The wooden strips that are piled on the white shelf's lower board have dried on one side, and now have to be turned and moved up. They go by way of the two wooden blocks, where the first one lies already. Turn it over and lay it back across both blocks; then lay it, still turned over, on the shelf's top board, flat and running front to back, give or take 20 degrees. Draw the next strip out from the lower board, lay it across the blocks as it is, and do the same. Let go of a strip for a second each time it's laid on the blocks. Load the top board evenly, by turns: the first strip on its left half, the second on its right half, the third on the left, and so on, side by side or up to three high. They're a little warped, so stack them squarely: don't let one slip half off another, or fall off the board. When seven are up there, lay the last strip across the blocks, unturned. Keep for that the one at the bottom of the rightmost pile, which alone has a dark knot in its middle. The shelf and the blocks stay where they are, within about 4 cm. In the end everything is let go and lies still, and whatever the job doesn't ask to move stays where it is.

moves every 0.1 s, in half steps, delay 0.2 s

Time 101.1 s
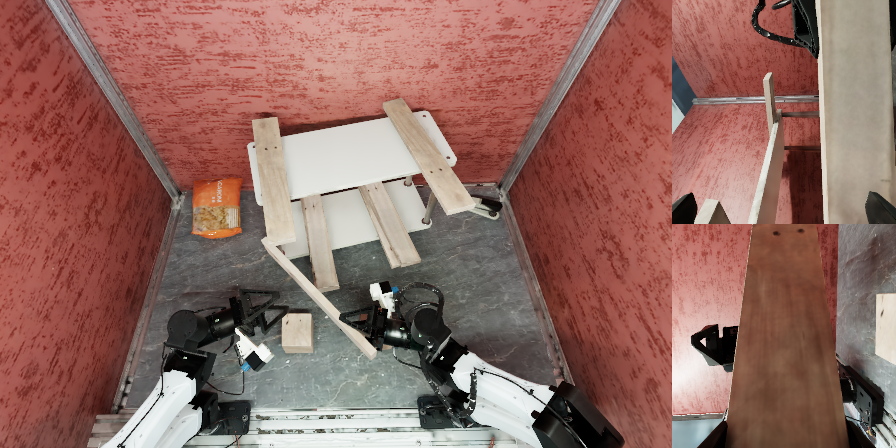C556 R501697319402505521505600499061 L468679322593488535510599507093

R518506491561472490490 L463512501412480472500
R517506485566470491490 L461502508414476471500
R517506485565468489490 L457498511417474468500
R517506485567468488490 L457506518417474468500
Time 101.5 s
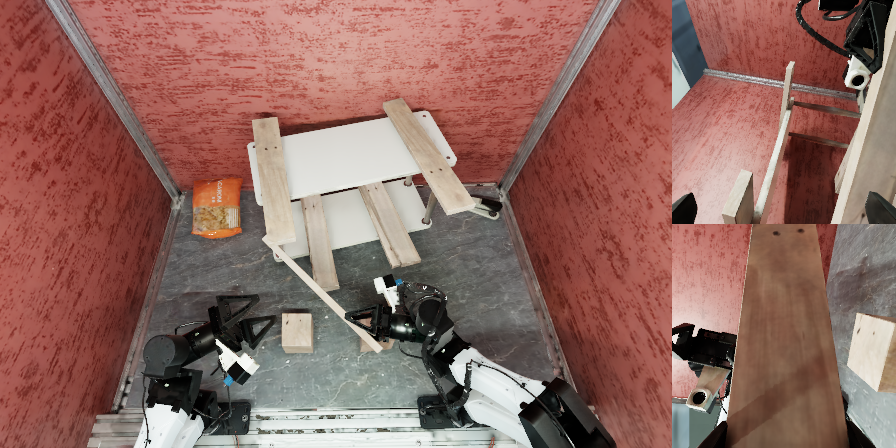C556 R505701321402508516512597522061 L462671317588484545523597489093

R517508487565468489490 L455514524419474466500
R518514489562468486490 L454522531419474466500
R518522489558468485490 L454524531422474465500
R519526487556468483490 L455528533426476464500
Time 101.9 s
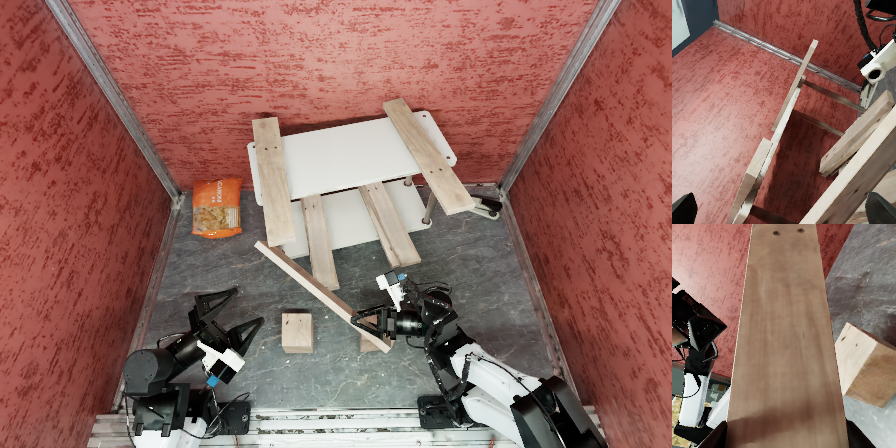C556 R508702322401510509513587548061 L456665316580484558537589473093

R521530484551468482490 L455532535430476463500
R523534484549468483490 L454540539430476463500
R524536481547468481490 L455544541432476462500
R525538477543466482490 L453552550433476460500
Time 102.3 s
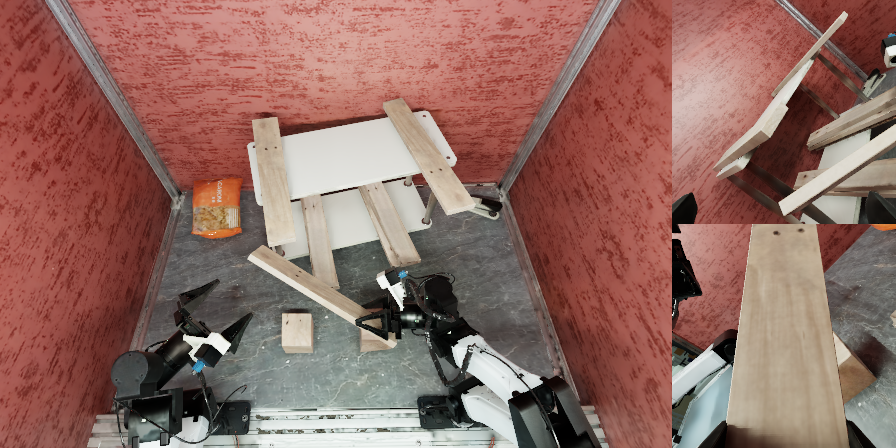C556 R511704325402518504515563576061 L448663319568488573556572459093

R526538472541466483490 L451564558433476460500
R527536468538464486490 L448572563433474460500
R526536464536464486490 L447574566436472461500
R526530464534466489490 L449572565440472462500
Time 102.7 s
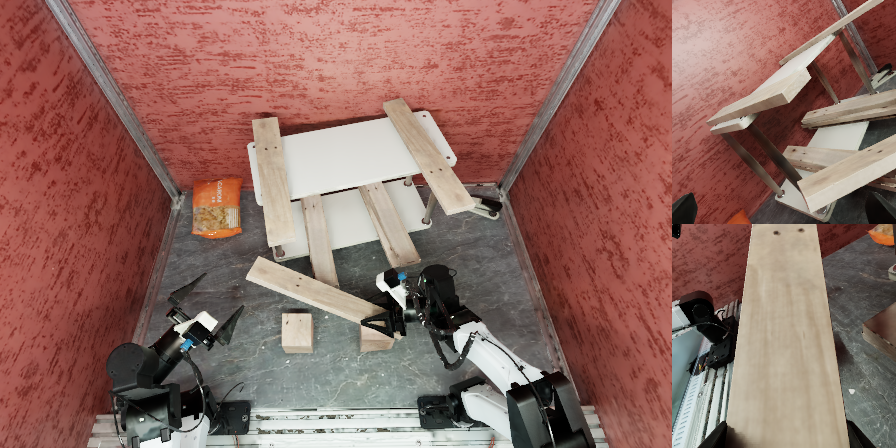C556 R515709328404529503513535593061 L441666326557496582572552453093

R525528462534466489490 L449574565442472461500
R526532466530470488490 L447576564443470463500
R525538469525472485490 L447574564445470465500
R516548467508478483490 L452580562453474469500
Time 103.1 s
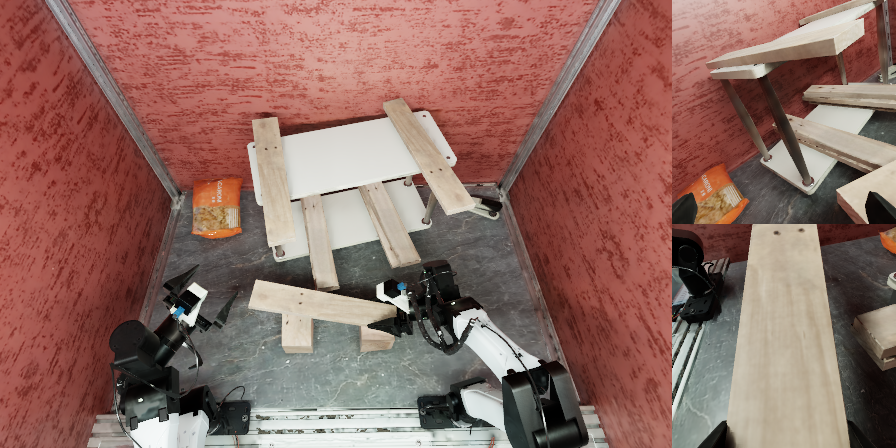C556 R518713329408539500503507600061 L434673335546508589584528454093

R510552466495484483490 L460586560457476472500
R505550465485490483490 L465586557465480476500
R503542466480494487490 L476590552473486482500
R499534463475494492490 L487590543480492487500
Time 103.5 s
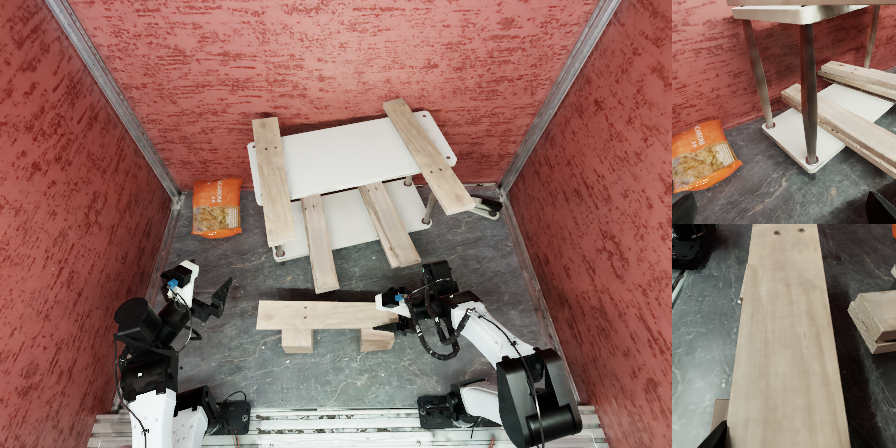C556 R521721330414551502497492600061 L427682344536520591592508462093

R498528461474494496490 L495582535485494491500
R498522461473496499490 L501566529490498494500
R498518459473496501490 L502554524493498496500
R495512458472496503490 L502544516493500498500
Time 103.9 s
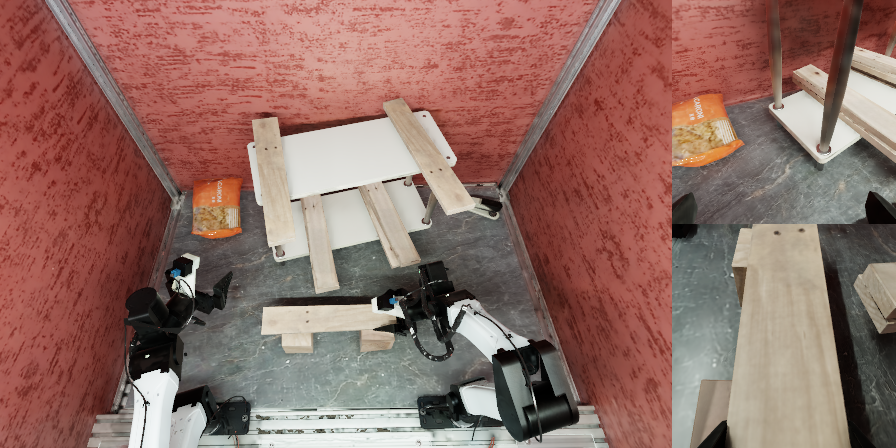C556 R522725331418557503496490599061 L424692351533524591594501466093

R495510456470494504490 L504544509493500498500
R496508453470494506490 L506546507493502498500
R496506453470494506490 L508552506491502496500
R496504453470496506490 L508552506491502496500
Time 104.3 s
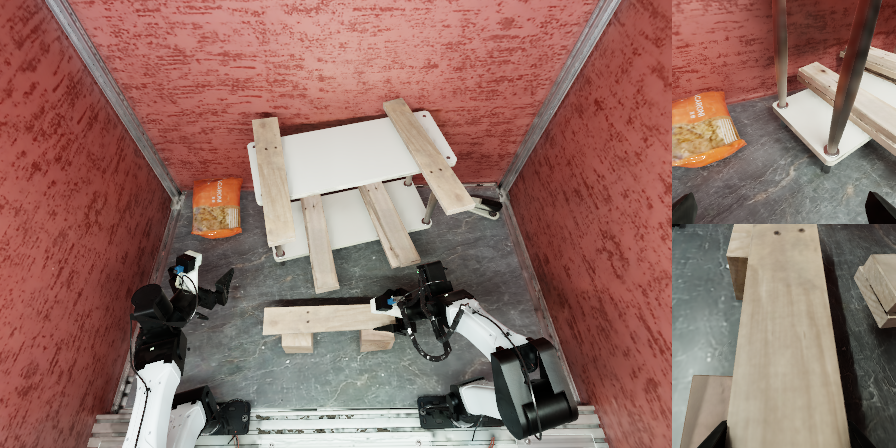C556 R522726331419558503496489599061 L423695353532524592594502467093

R496504453470496506490 L508550506491502496500
R496504453470496506490 L510552506489502497500
R497504457473496507490 L509546502489502497500
R499502463475496507490 L510540499489502497500
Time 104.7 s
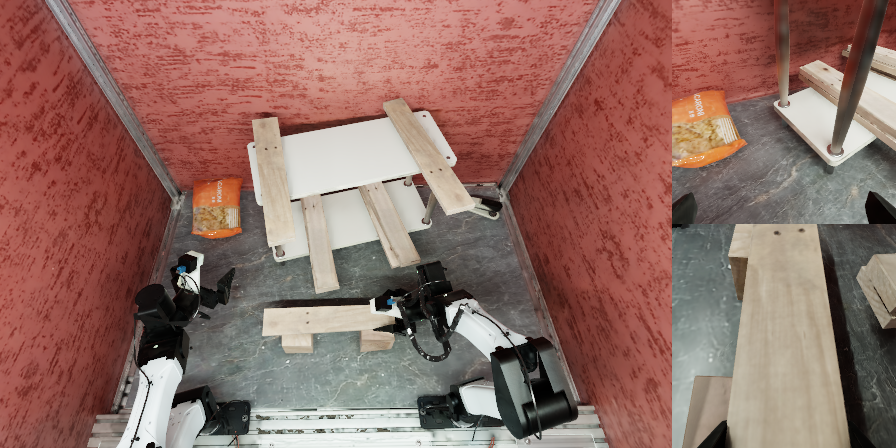C556 R521726330419558502496491600061 L423698355531524592595501467093

R498500469481496507490 L509538496489502497500
R498498478487498506490 L509540496489502497500
R499496488493498506490 L509542496486502495500
R499496496497500503533 L509544496486502495500
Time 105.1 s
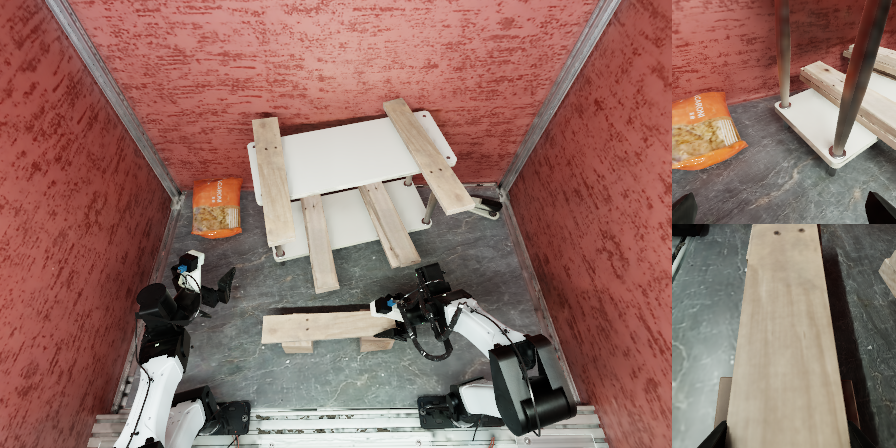C556 R521727326418557495494501600061 L423697356531523592595502467093

R498496501501500502533 L507538494489502497500
R503502505501502498522 L505522495493502498500
R506510509504504493500 L503510497
R509512510504504491500 L502504499
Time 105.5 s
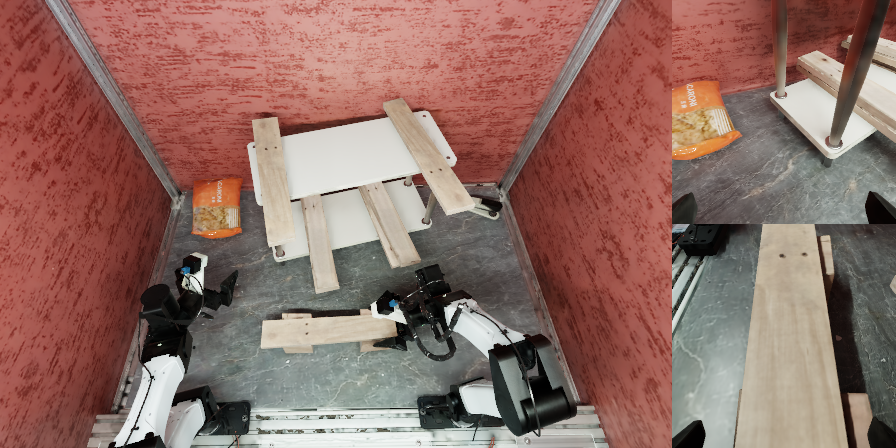C556 R520725324415552492492504600092 L424702355532527591594499467093

R508512508504504491500
R508512508504504491500
R508512506504502491500
R505508505502502493500
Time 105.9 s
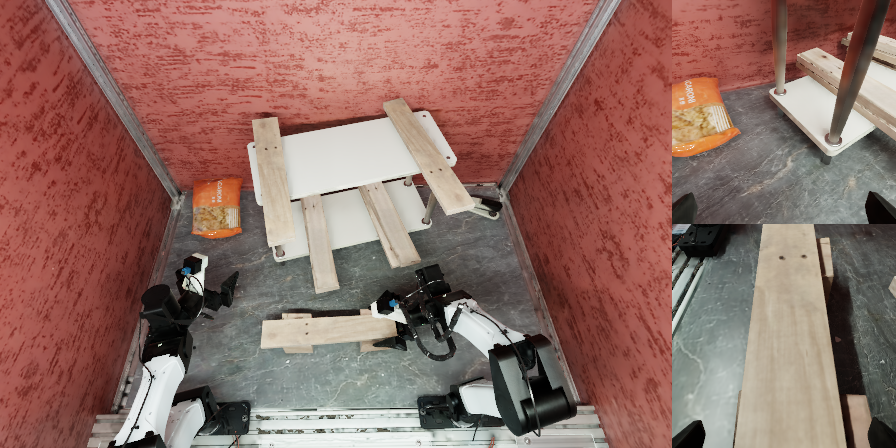C556 R520725325415553492493503600092 L424703355532527591594499467093

R503506503
hold
hold
hold
